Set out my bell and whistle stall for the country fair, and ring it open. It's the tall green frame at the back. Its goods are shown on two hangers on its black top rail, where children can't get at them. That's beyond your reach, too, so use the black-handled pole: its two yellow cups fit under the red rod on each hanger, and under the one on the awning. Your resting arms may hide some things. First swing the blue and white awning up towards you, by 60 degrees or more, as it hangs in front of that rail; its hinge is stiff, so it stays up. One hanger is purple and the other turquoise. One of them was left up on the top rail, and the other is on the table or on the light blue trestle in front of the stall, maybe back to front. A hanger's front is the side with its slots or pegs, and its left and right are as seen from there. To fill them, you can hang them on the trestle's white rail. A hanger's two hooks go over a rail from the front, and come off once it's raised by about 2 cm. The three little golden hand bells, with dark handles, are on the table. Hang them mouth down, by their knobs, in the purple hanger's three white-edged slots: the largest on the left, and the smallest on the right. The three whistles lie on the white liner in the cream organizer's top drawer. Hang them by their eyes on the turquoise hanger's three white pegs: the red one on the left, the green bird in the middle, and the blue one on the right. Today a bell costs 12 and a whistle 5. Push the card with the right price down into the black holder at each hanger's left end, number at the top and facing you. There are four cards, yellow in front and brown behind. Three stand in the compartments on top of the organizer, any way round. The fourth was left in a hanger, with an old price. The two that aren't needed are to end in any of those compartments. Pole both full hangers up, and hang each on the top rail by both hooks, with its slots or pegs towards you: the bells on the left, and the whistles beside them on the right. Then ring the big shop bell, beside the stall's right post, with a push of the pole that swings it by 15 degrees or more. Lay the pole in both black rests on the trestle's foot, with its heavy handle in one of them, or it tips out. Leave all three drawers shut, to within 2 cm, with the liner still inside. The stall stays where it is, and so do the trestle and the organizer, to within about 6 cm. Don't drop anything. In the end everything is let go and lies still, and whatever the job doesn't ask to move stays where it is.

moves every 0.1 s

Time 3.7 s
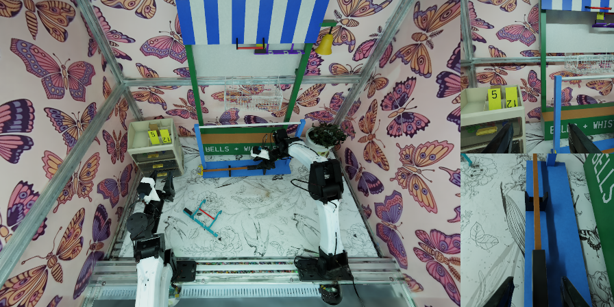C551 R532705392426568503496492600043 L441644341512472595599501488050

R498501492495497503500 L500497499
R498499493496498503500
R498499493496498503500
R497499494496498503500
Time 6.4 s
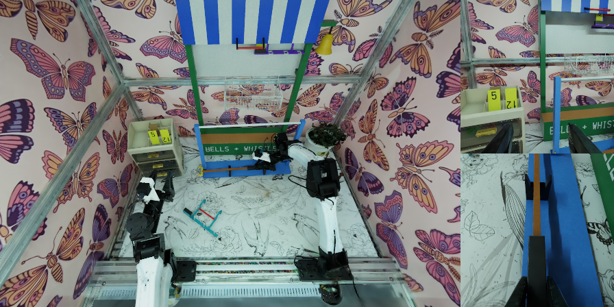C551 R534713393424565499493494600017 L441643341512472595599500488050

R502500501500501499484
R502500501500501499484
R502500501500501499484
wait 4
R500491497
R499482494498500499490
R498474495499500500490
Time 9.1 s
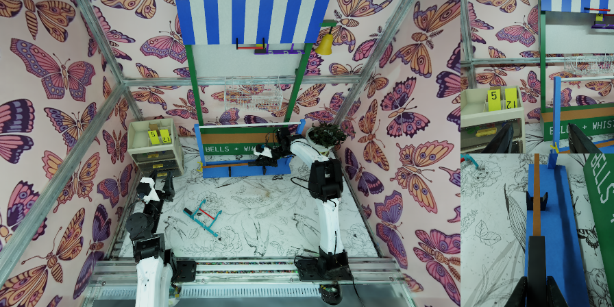C551 R534703393425566500494493600017 L441643341512472595599500488050

R499504500
R499504500
R499505500
R500505499
R500505500
R500504500
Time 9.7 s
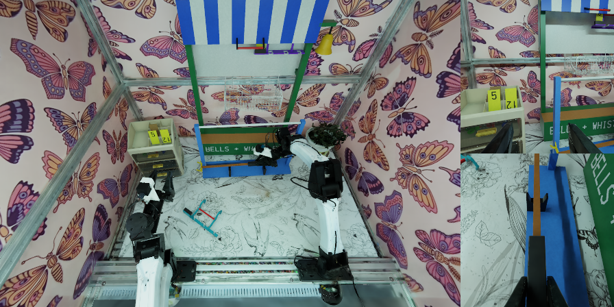C551 R534703393424565500494493600017 L441643341512472595599500488050

R500504500
hold
hold
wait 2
R502496498501503501490
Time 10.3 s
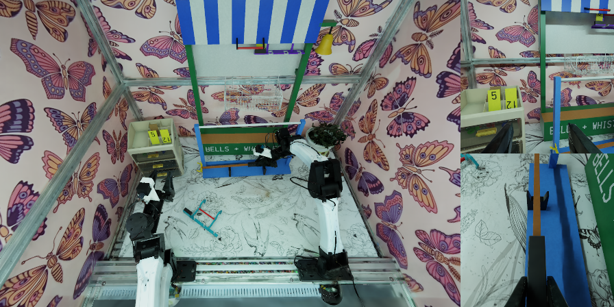C551 R534704393424566499494494600017 L441643341512472595599500488050

R504493496502505502490
R506490490502507503490
R507478487503508504490
R507467488506509505490
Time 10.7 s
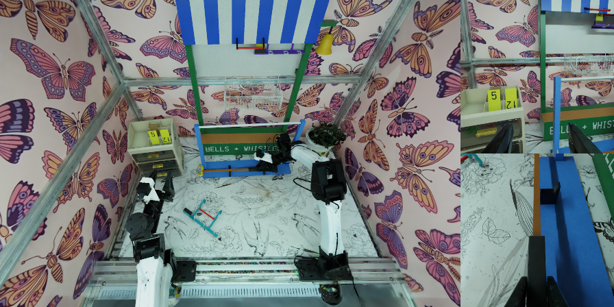C551 R535707387424565500498498600017 L441643341512472595599500488050

R507465488506510505490
R507468486505510505490
R508472485504511506490
R508474483504511506490
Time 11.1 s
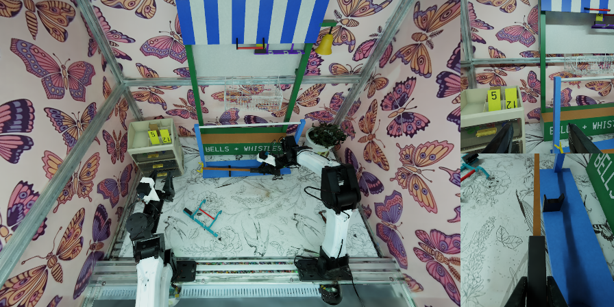C551 R536701380422562507506496600017 L441643341512472595599500488050

R508474482504512506490
R508472482504513506490
R507471481504513507490
R507471480505514507490
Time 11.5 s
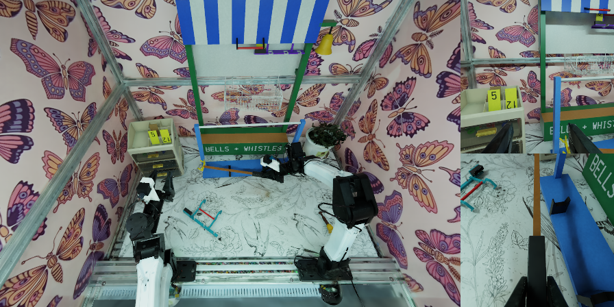C551 R538697371421559514516497599017 L441643341512472595599500488050

R507473479505514507490
R507473479505515506490
R506474479505516506490
R505475480505517506490
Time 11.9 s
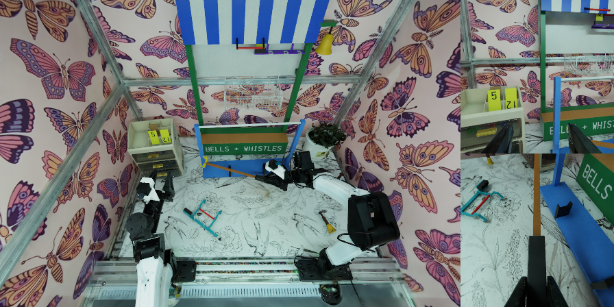C551 R540691360419554524527498596017 L441643341512472595599500488050

R505477480505517505490
R506478483505518505490
R506478484505519505490
R507479485505520505490
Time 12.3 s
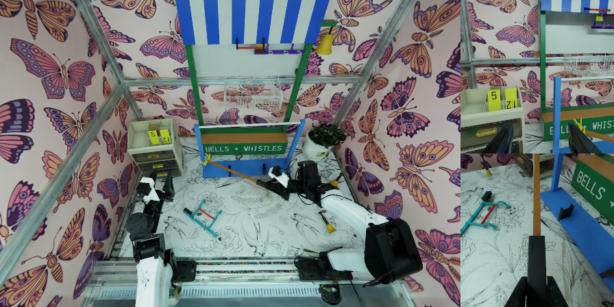C551 R540687351420551532537499593017 L441643341512472595599500488050

R507479487505521505490
R507479489506521506490
R507479490507522506490
R506479491507522507490
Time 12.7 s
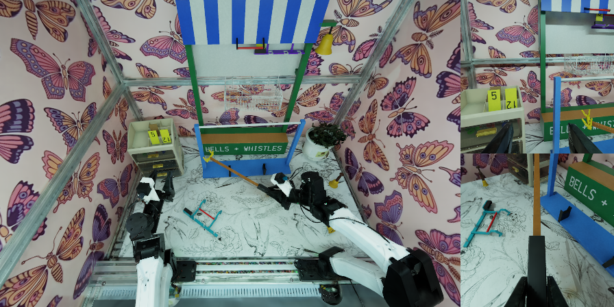C551 R539682341423546544549499587017 L441643341512472595599500488050

R506477493508522507490
R506477498509523507490
R506477501509523507490
R507478504508523507490
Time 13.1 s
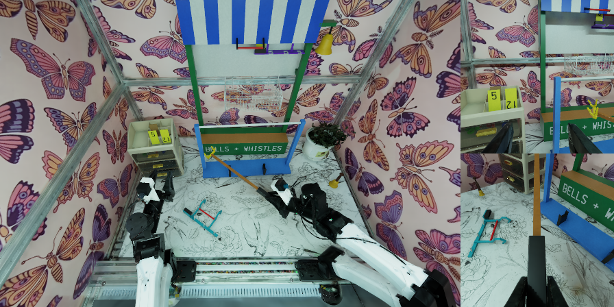C551 R537678335426542553557497582017 L441643341512472595599500488050

R508477506509523508490
R509476508509522509490
R509476508509522509490
R509474510510522510490
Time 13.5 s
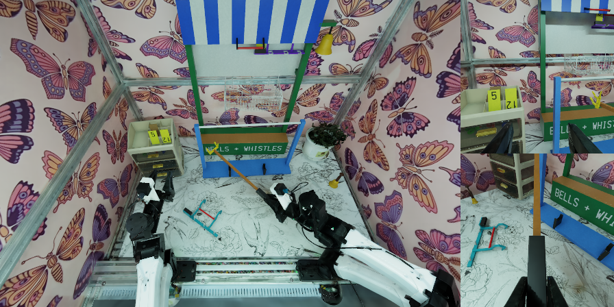C551 R535675331432538562566496575017 L441643341512472595599500488050

R508472511510522511490
R508470513511522511490
R507468514511523512490
R506465515512523513490
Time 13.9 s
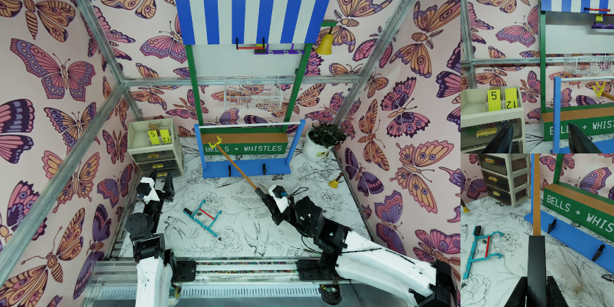C551 R534673330437534569572494569017 L441643341512472595599500488050

R506463516512524514490
R506457519513525516490
R505452521514526517490
R503446526515527519490
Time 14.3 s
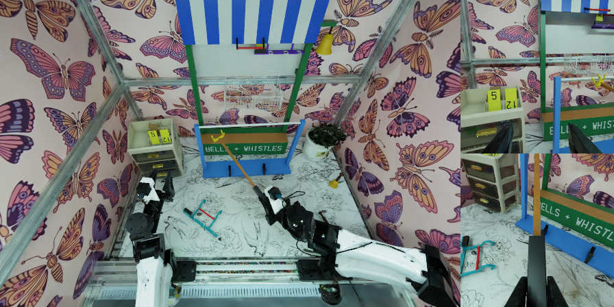C551 R531671331445529578580491560017 L441643341512472595599500488050

R501442529515527520490
R501442535516528519490
R502443538516528519490
R503445541516527517490
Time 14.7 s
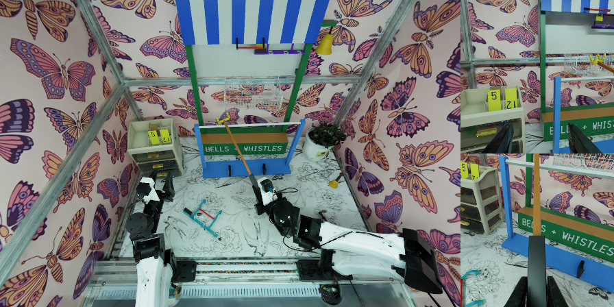C551 R524663340460517590590490542017 L441643341512472595599500488050

R505446543515526516490
R507447545515525515490
R509448547514525514490
R511452545514523513490
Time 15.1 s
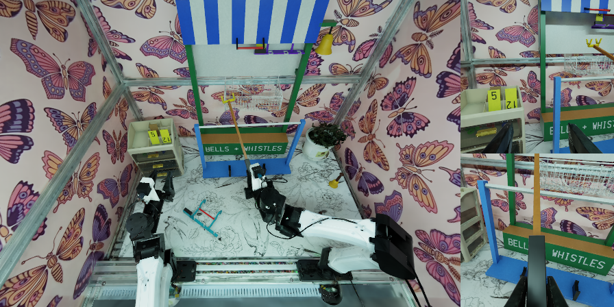C551 R519655353474507596596490527017 L441643341512472595599500488050

R511456544513522512490
R512460543511520510490
R510463543510519509490
R513462540509516509490
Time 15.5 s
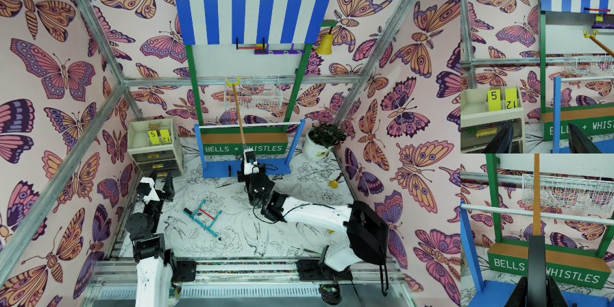C551 R516649366486500599599491514017 L441643341512472595599500488050

R515461536508513509490
R518461529507511509490
R519461523506509509490
R516472514505508507490
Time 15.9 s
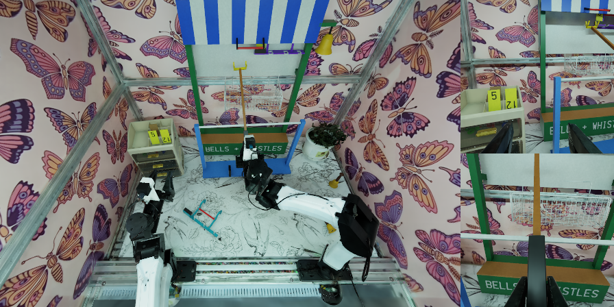C551 R517640375492495600600495507017 L441643341512472595599500488050

R514482507503506505490
R513490504502506504490
R513491503502506504490
R514489503503506505490
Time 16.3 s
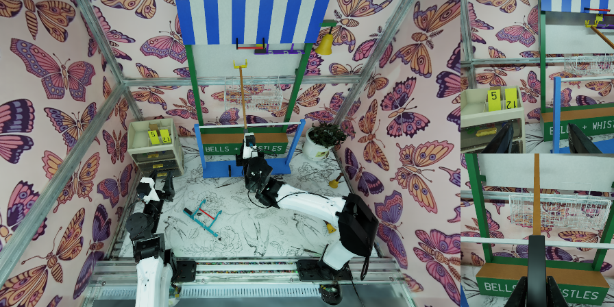C551 R517640376493496600600494507017 L441643341512472595599500488050

R514488503503506505490
R513488503503506505490
R511488502503505505490
R508490500503503504490
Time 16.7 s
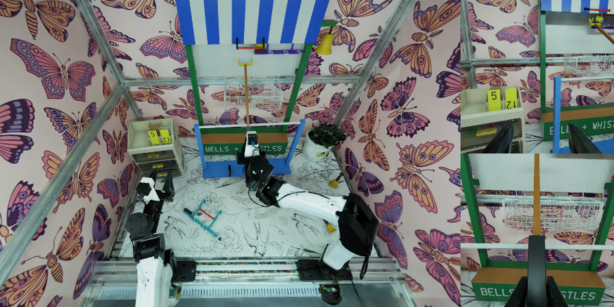C551 R519639377496494600600496504017 L441643341512472595599500488050

R504494499502502503490
R502497499
hold
hold
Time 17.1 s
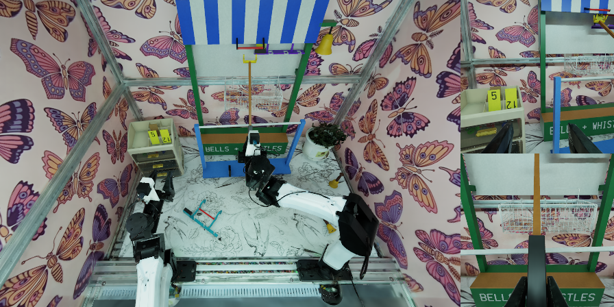C551 R520637377499492600600499501017 L441643341512472595599500488050

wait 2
R498497502
R498494505499500499490
R497489506
R497488506
R498490504498501497490
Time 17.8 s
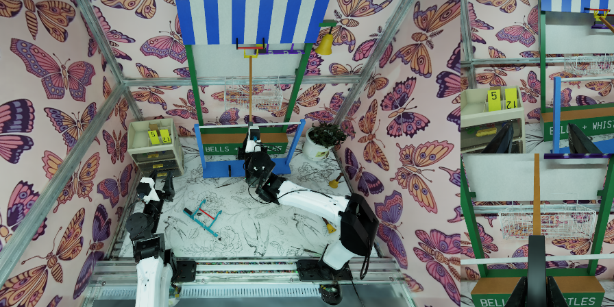C551 R520632378499492600600500501017 L441643341512472595599500488050

R498487501498501497490
R499486492497501498490
R501487482496502497490
R502485468495501497490
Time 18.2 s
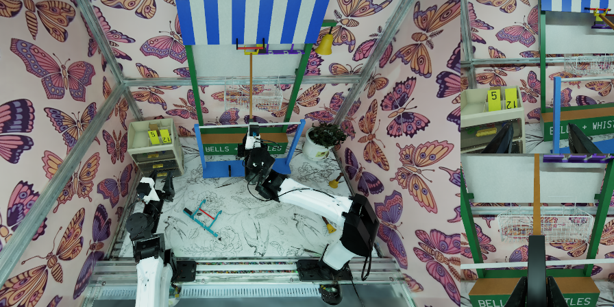C551 R520629377501494600600497499017 L441643341512472595599500488050

R502477454495500497490
R502466450496499499490
R503462453496499500490
R505463461496500500490
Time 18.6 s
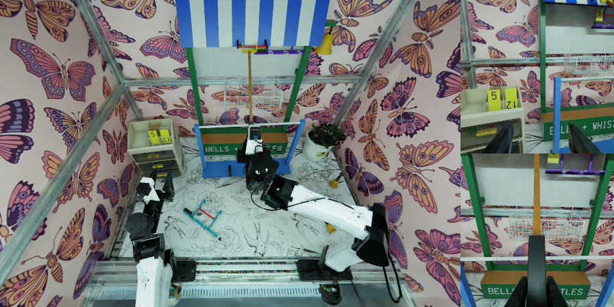C551 R519619363499497600600497501017 L441643341512472595599500488050

R505468466495501499490
R505471471495501498490
R506470474496501499490
R506469477497500499490
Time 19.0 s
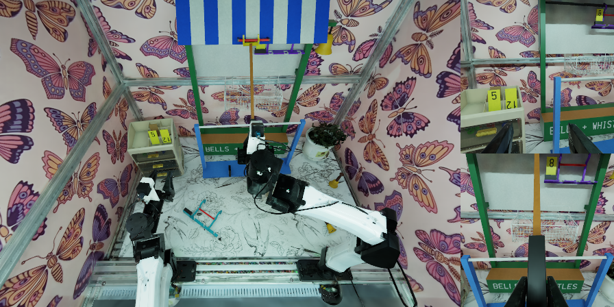C551 R519608354500500600600496500017 L441643341512472595599500488050

R506470480497500499490
R505471484497500499490
R503475488497500498490
R501482491496501498490
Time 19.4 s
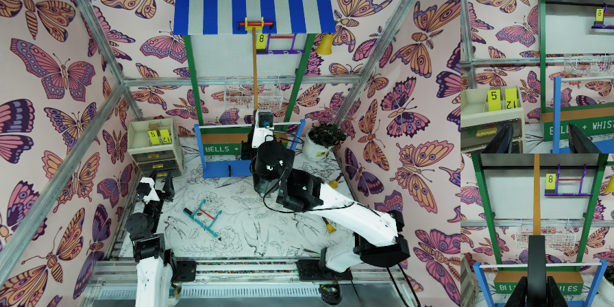C551 R520595349497501600600499503017 L441643341512472595599500488050

R500487493496502497490
R499488494497502498490
R499488495498502499490
R499495496
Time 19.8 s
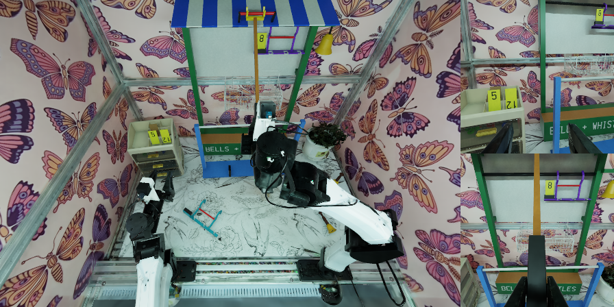C551 R520589348498502600600499502017 L441643341512472595599500488050

R499500496
R499504496
R499504497
R498504497
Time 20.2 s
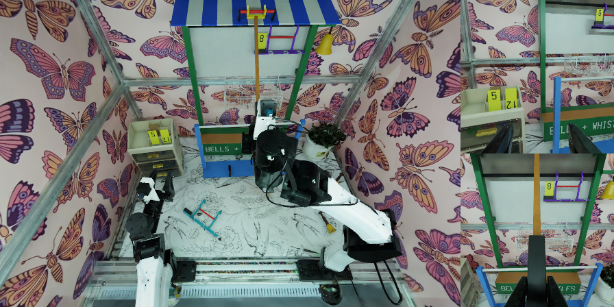C551 R520588348498502600600499502017 L441643341512472595599500488050

R498504497
R498504498
R498503498
R499502499
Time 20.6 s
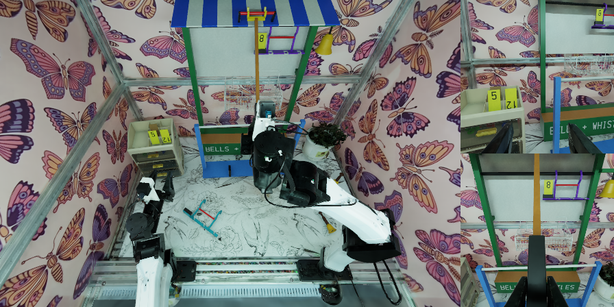C551 R520589347499503600600499501017 L441643341512472595599500488050

R499501499
hold
hold
R498504499500500502490
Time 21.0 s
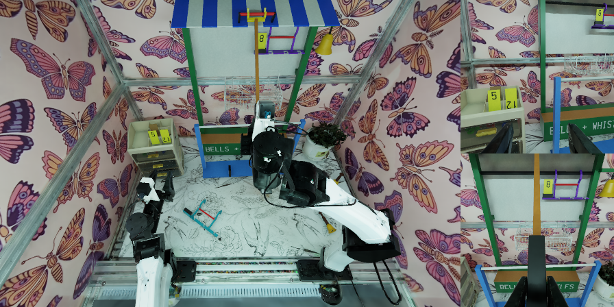C551 R520589347499503600600499501017 L441643341512472595599500488050

R497508498500500503490
R497508499500500503490
R499509498
R501506497
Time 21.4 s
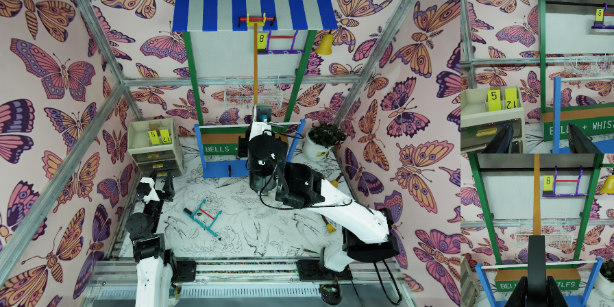C551 R519592347501504600600500499017 L441643341512472595599500488050

R502507497500499501490
R503506496
R503505495500498500490
R503503495
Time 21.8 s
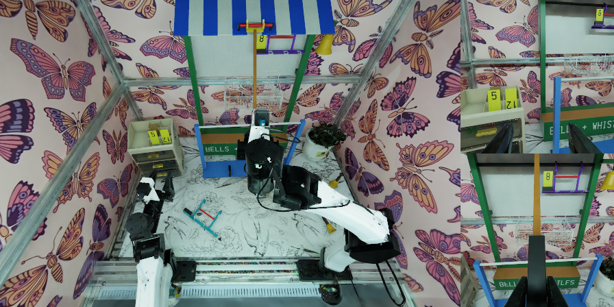C551 R518595347501504600600499499017 L441643341512472595599500488050

R503500495
R503499495
R503499495
R503499495
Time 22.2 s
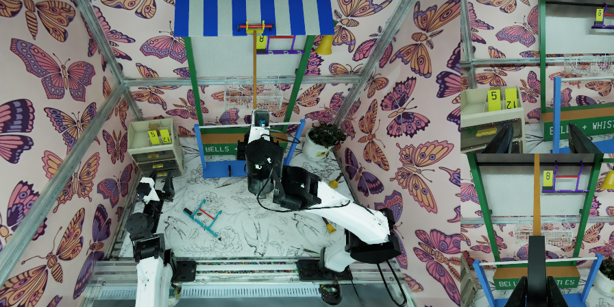C551 R518596347501504600600499499017 L441643341512472595599500488050

R503499495
R503499495
R503498495
R503498495
R503501497502498502490
R503503499504498504490
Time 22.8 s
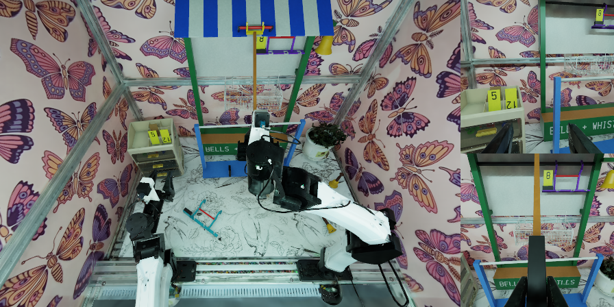C551 R519597347501504600600499499017 L441643341512472595599500488050

R503511501504498502490
R502516503503499500490
R502510505
R502503507502499499490
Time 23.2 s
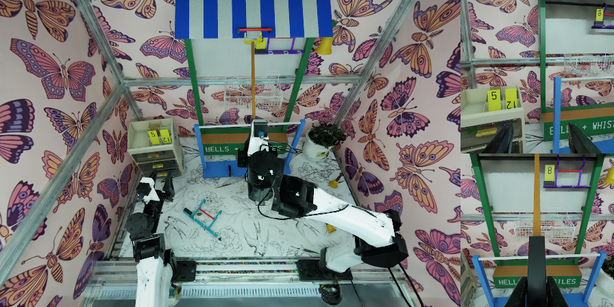C551 R518602347500502600600499500017 L441643341512472595599500488050

R504491507501500499490
R505485507500500498490
R504477502
R501474499
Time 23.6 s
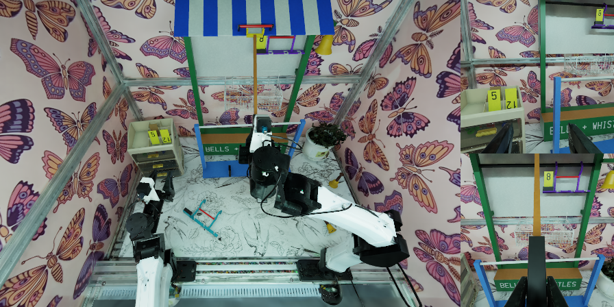C551 R519596346500501600600500500017 L441643341512472595599500488050

R500476498499499499490
R499477497499499500490
R499487498
R499495500
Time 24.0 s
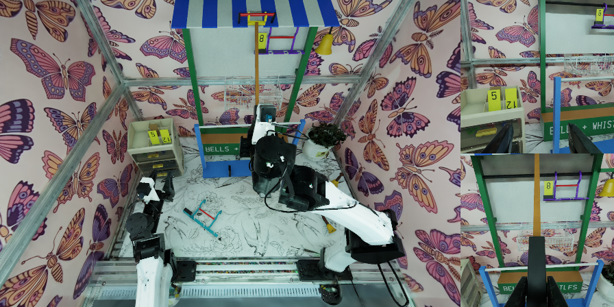C551 R519589345499501600600502501017 L441643341512472595599500488050

R499502501
R498502502
R498501502
R498501503
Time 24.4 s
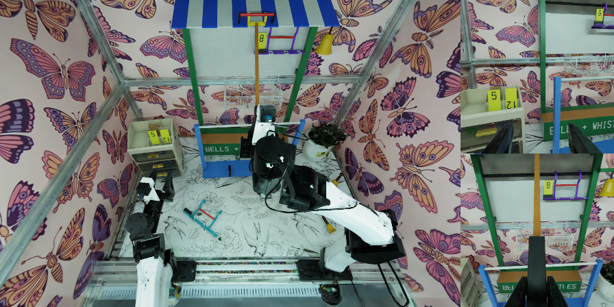C551 R519589345499502600600501501017 L441643341512472595599500488050

R498501503
R498501502
R499501502
R499501502
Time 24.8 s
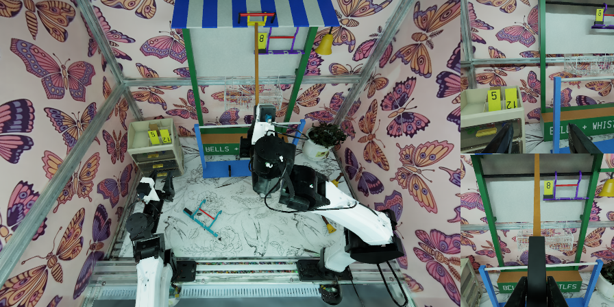C551 R519589345499502600600501501017 L441643341512472595599500488050

R499502502
R499502502
R499502502
R499502501
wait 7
R500501502501501500490
R501501503503501501490
R501504503503501501490
R505501502503501503490
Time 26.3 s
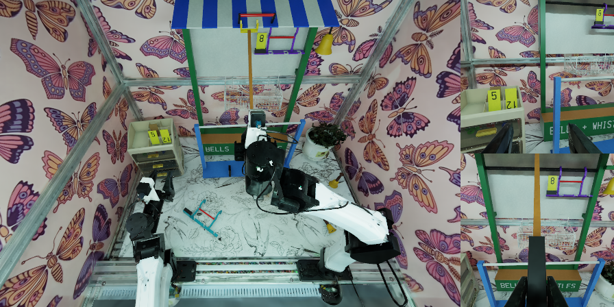C551 R516594346500502600600497501017 L441643341512472595599500488050

R511494499504500505490
R512492498503500505490
R512493498502500504490
R511493498502500504490
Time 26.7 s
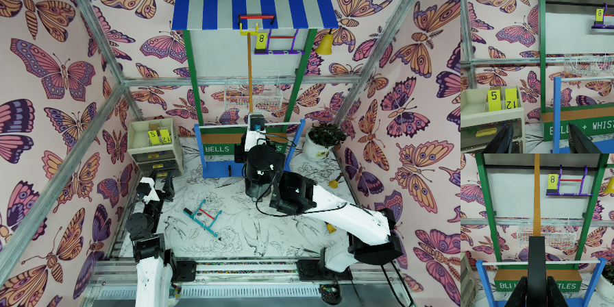C551 R516596346499501600600497501017 L441643341512472595599500488050

R511496498502500504490
R512494498502501504490
R512490499502501505490
R512487498502501505490
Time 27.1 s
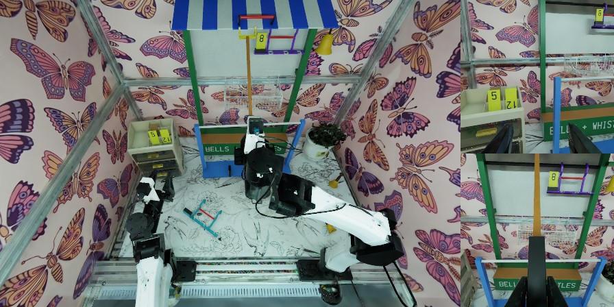C551 R516598346499501600600496501017 L441643341512472595599500488050

R512487498502501505490
R512488498502501505490
R512488498502501505490
R511489499501501504490
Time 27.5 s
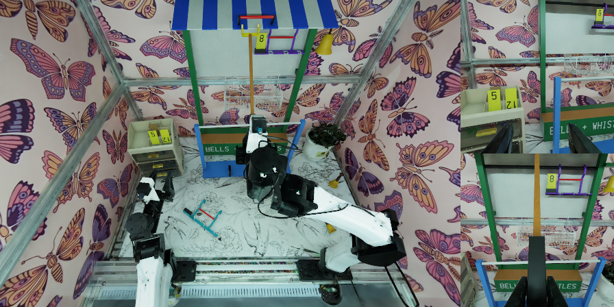C551 R518597346499500600600498501017 L441643341512472595599500488050

R508492500
R503497500
hold
hold
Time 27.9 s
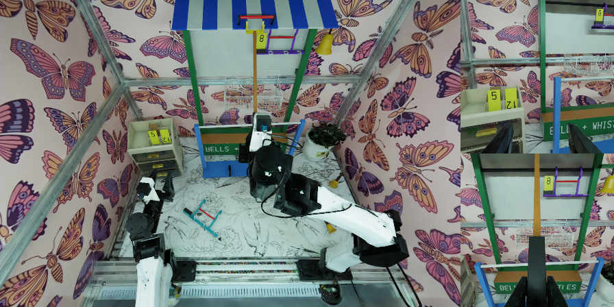C551 R519596346500500600600499500017 L441643341512472595599500488050

hold
hold
hold
R498502500
